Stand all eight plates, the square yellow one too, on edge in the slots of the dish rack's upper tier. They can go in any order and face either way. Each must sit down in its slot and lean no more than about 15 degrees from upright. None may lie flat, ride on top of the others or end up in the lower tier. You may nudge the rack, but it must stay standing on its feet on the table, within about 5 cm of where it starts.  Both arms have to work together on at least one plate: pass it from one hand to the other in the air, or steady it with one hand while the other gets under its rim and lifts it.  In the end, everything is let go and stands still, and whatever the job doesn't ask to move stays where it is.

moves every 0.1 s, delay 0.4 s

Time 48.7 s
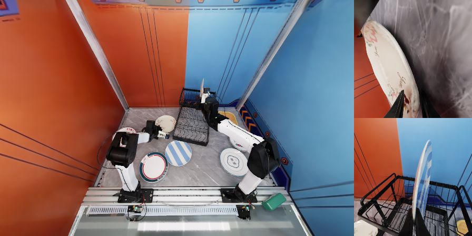C550 R537620401489513599599501511004 L462694380529572563471570434027

hold
R501500499499500500514 L500499500500501500473
R501499499500500500510 L500499500500501500473
R501500499499500500507 L500499501501501500490
R501508499496500499500 L500505496498501500493
R501512498494500498500 L499506495498500500494
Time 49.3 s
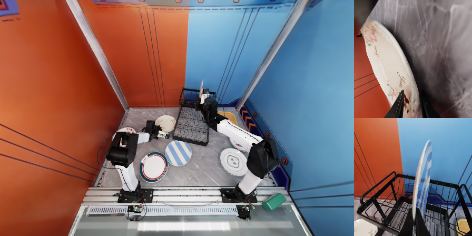C550 R537621401490513599599501510005 L462694380529572563471569434019

R501513498494500498500 L499506495498500500494
R501518499493500497500 L499506495
R500521499492500497500 L500505495
R500524495492500497500 L500505495
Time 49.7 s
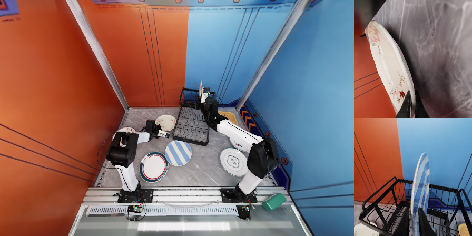C550 R537618401490508599599502510014 L462693382529570565471571436007

R501525492491500497500 L500505495
R501521483493500498500 L499490495502500498494
R502516476494500498500 L500474496506501496494
R501512474496500499500 L501464496509501495494
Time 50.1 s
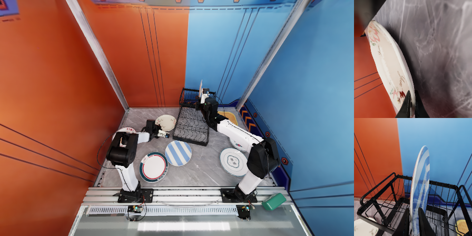C550 R537620401490513599599501510014 L462693382529570565471571436007

R501503469498500500500 L502451500512501494494
R503500466499500501500 L504441505516501492494
R503500465500500501500 L505433511519501491494
R502503476 L505435516520502492494
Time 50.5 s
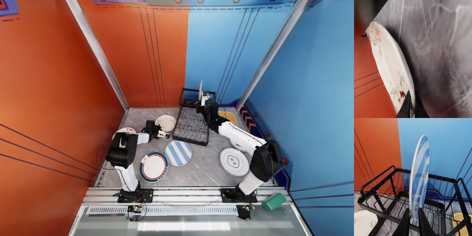C550 R538623396490518598599498510014 L462692380529570566472572436007

R501506482 L505434519521502492495
R500509486498501500500 L505433520522502492495
R500512485 L506427522525502492495
R500511490 L506428524525502492495
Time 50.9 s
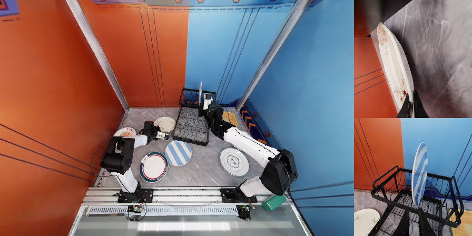C550 R539619385489515598599499511014 L461688376530569566474573436006

R500512495 L506431525525502493495
R500513495497501500500 L506430526525502493495
R499516496497501500500 L506432526525502493495
R499516497497500500500 L506432526525502493495
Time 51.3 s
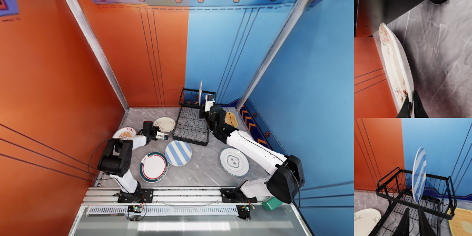C550 R539616380489513599599499511014 L461686374531568566475573436006

R498514498497500500500 L506432526525502493495
R498513499497500500500 L506433526525502493495
R498512500 L506433526525502494495
R498512500 L506433526525502494495
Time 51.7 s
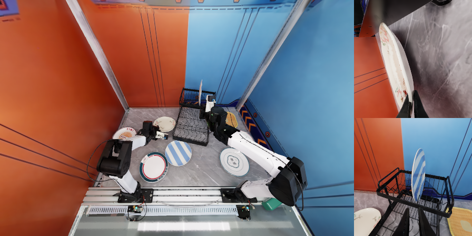C550 R540616379490513599599500510014 L461685374532568567476574437006

R499510497 L506432526525502494495
R499508494 L506439524523501494495
R500504493499500500500 L505449522520501495495
R501499491 L502459520517500497495
